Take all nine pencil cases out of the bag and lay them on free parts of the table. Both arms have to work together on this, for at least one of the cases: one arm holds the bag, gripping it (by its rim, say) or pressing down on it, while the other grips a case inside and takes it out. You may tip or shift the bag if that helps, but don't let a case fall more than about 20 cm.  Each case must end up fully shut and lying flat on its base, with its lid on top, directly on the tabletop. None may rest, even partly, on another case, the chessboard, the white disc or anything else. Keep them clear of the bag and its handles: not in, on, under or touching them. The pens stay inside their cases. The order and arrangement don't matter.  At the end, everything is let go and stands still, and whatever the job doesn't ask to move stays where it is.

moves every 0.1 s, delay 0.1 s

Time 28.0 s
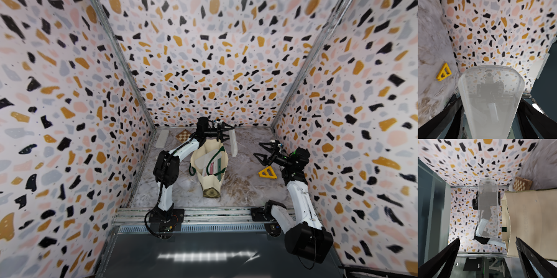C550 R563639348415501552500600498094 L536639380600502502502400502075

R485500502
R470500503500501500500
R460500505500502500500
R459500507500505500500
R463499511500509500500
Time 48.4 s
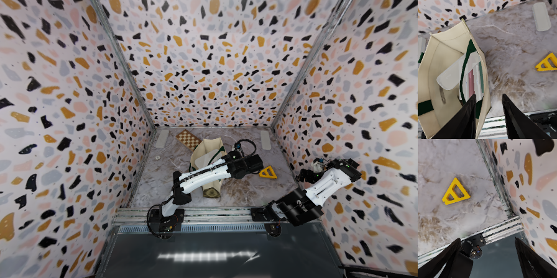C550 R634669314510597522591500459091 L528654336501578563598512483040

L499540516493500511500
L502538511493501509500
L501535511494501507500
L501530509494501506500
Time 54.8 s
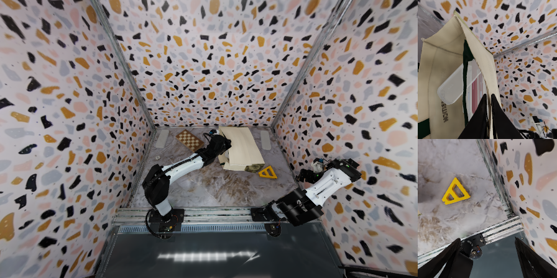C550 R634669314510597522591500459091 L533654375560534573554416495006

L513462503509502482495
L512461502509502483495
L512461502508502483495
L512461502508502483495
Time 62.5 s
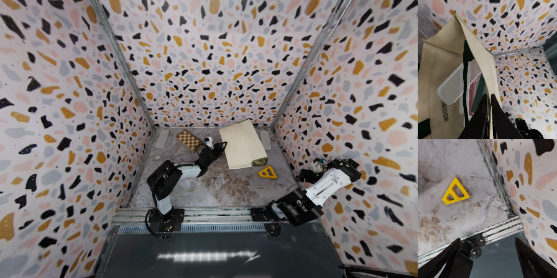C550 R634669314510597522591500459091 L526661376568497573508401487006

L513488509503499490495
L476491491502500489495
L490497493501500491495
L528495511501499491495
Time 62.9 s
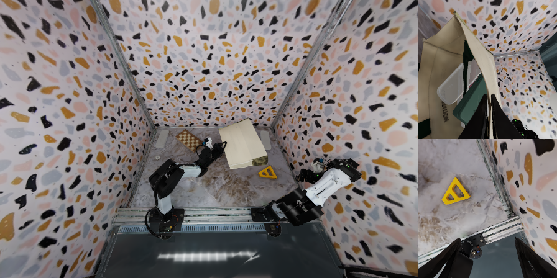C550 R634669314510597522591500459091 L525662377568494573503401489006

L528487513503499491495
L504490501502499493495
L486498492500500496495
L487503494
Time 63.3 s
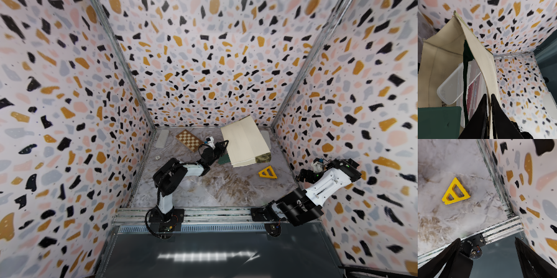C550 R634669314510597522591500459091 L530660379567488573497401487006

L493499500
L496496500
L497496499
L497496499
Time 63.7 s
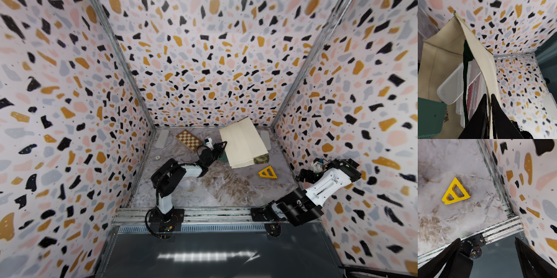C550 R634669314510597522591500459091 L528661378567489574497401488006

L498496499
L498495499
L498494499502499498495
L498494499502499498495
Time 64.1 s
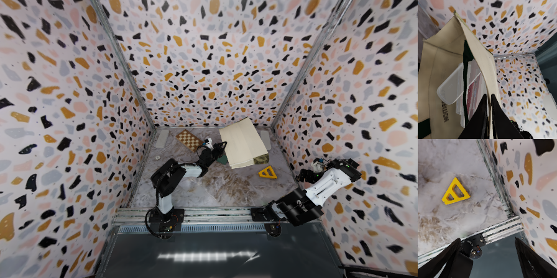C550 R634669314510597522591500459091 L527661378567490574497401489006

L498495500
L499495500
L500495500
L500495500
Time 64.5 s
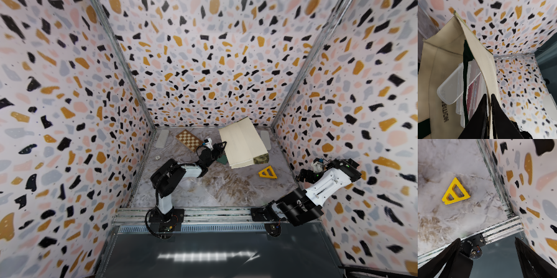C550 R634669314510597522591500459091 L527661378566490574497401489006

L500495499
L500495499
L500495499
L500495499
L500495499
L500495499
L500495499
L500495499
L500495499
L500495499
L500495499
L509484499503501504495
L518472499505502510495
L527462498506503516495
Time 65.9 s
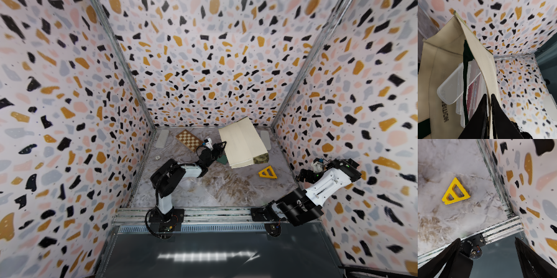C550 R634669314510597522591500459091 L527661378566491574498401489006

L534455497507504519495
L537458493507504521495
L538468492505503524495
L538480493504502528495
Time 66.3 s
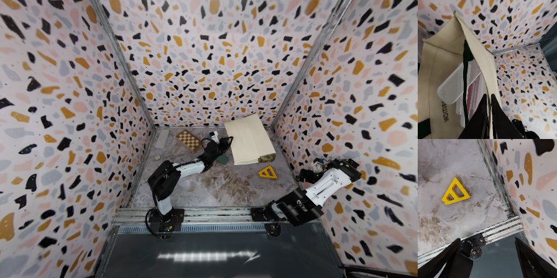C550 R634669314510597522591500459091 L537646377570494571511402481006

L538489494503500531495
L537496494503499533495
L538504496503499534495
L530517497503498537495
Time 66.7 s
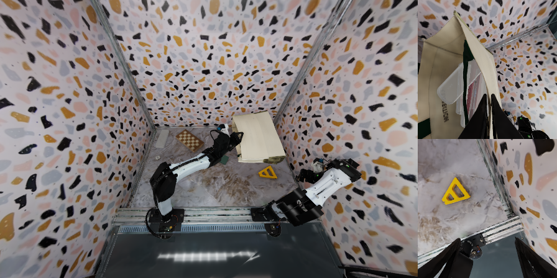C550 R634669314510597522591500459091 L549632373572502569528408474006

L520528497502497541495
L509535496503496543495
L504536496504495543495
L499531496506495543495
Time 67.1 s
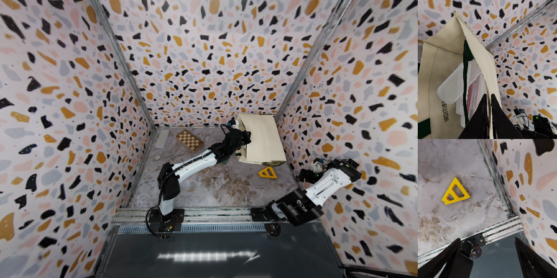C550 R634669314510597522591500459091 L556629370569518570551420470006

L497525497507495542495
L477522489506496534495
L460523479504497526495
L487524501502498521495
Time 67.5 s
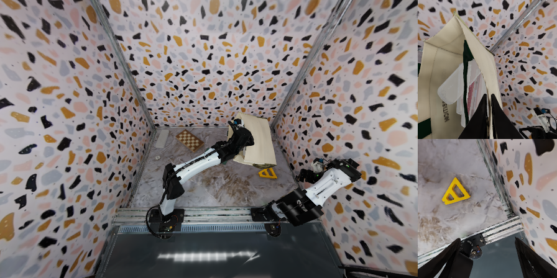C550 R634669314510597522591500459091 L555631367559530575571438468005

L522512527503498517495
L502499512505499511495
L460506481505499509495
L468519489501499514495
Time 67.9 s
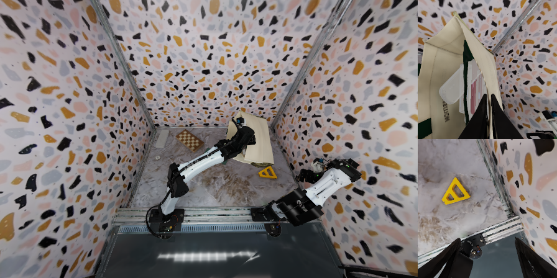C550 R634669314510597522591500459091 L556632369557531576575442468005

L505506518502499514495
L517489522506499506495
L497499506505499504495
L478518491501500510495
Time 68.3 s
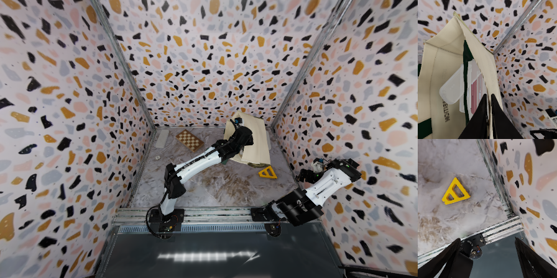C550 R634669314510597522591500459091 L554630369556531577577445467005

L479519492499500513495
L489506498501500509495
L492500500502499507495
L492500500503500507495
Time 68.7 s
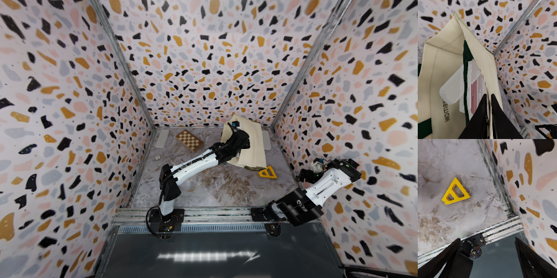C550 R634669314510597522591500459091 L551635367554536576579447468005

L492500500503500507495
L493500500502499507495
L493501501501499505495
L494502501500499504495
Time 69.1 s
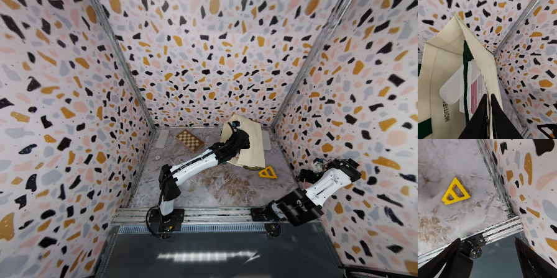C550 R634669314510597522591500459091 L550634367554536577580450467005

L497501500
L498498500
L499497501
L499495501
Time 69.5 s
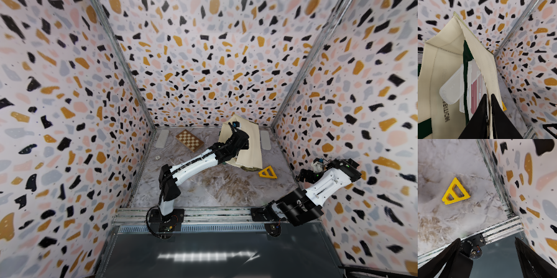C550 R634669314510597522591500459091 L549636367552538577582453467005

L500494501
L500495501
L500497501
hold
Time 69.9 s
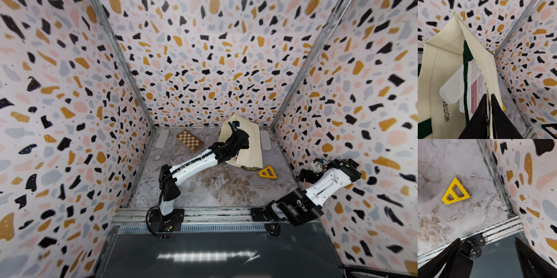C550 R634669314510597522591500459091 L549635367552537577582453467005

hold
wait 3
L519506500501502492495
L537512501502503485495
L554518501504505478495
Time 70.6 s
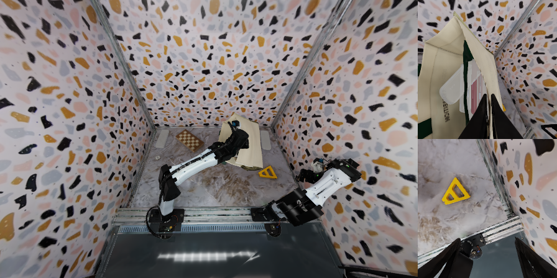C550 R634669314510597522591500459091 L549634367553535577581451467005

L565525502504507475495
L569535503503509474495
L565540505503511474495
L557539507503512474495
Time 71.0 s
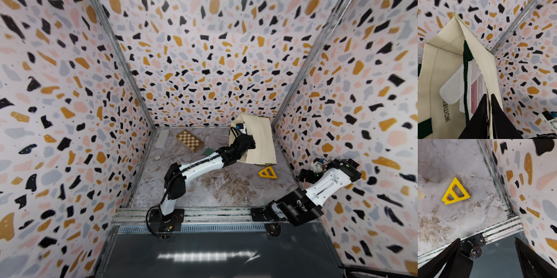C550 R634669314510597522591500459091 L562637369561519577568437462005

L552534507504512472495
L527521491504510475495
L502511474504509480495
L517503501503507484495
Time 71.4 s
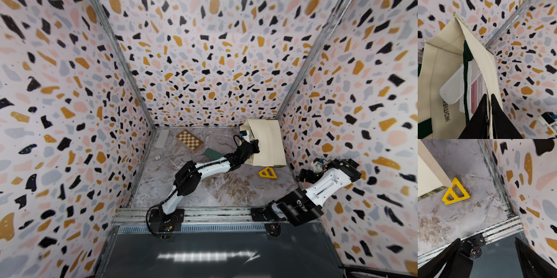C550 R634669314510597522591500459091 L573650371568506573554427457005

L542489534503507485495
L523475509505507482495
L484485470503507483495
L493505484500506491495
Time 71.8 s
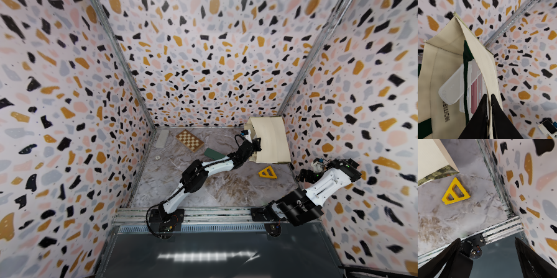C550 R634669314510597522591500459091 L578650376569497572545423454005

L531504522500506492495
L522491505503507487495
L485498467502507487495
L493512483500507492495
